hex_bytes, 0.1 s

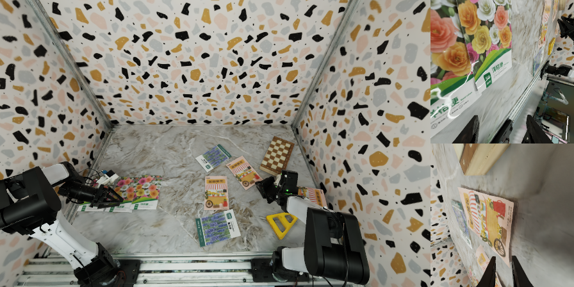R 213 758 381, -40 68 62, 35 74 -58, 18. L -390 721 283, 81 59 -4, 59 -81 -3, 51. Camera 797, 1 77 64, 100 -1 0

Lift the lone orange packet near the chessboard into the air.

81D8108357EF7FB80CCBC7FC802800800800800737
